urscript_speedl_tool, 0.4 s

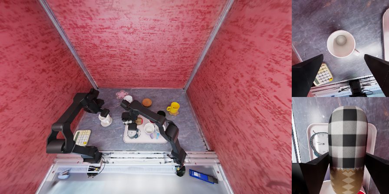R -100 673 290, -14 99 1, -1 -1 100, 62. L -368 634 333, -1 100 6, 96 2 -29, 86. Camera 795, 1 77 64, 100 -1 0

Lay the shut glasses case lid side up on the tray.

speedl(in_tool([-0.084, 0.132, 0.109, 0.01, 0.00, 0.04]), a=5) # right
rq_move(91) # right
speedl(in_tool([0.000, 0.000, 0.000, 0.00, 0.00, 0.00]), a=5) # left
rq_move(1) # left
